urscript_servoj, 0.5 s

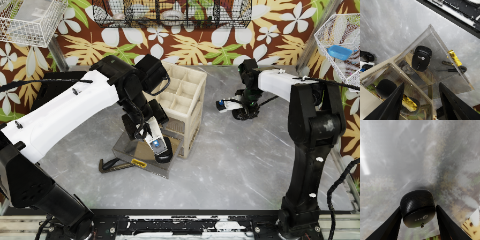R joints 9 117 86 -46 2 -86, 427 -234 41, 22 -1 -97, 97 9 22, 61. L joints -41 88 90 -80 7 113, 220 93 206, 6 -21 -98, -43 88 -21, 67. Camera -149 17 761, 60 0 -80, 0 -100 0
servoj([0.1645, 2.0338, 1.4953, -0.8013, 0.0428, -1.5058]) # right
rq_move(93) # right
servoj([-0.7086, 1.5445, 1.5623, -1.3956, 0.1244, 1.9714]) # left
rq_move(75) # left

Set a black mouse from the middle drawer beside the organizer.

servoj([0.1542, 2.0749, 1.5112, -0.7295, 0.0295, -1.4941]) # right
rq_move(202) # right
servoj([-0.7080, 1.5416, 1.5548, -1.3986, 0.1338, 1.9659]) # left
rq_move(72) # left
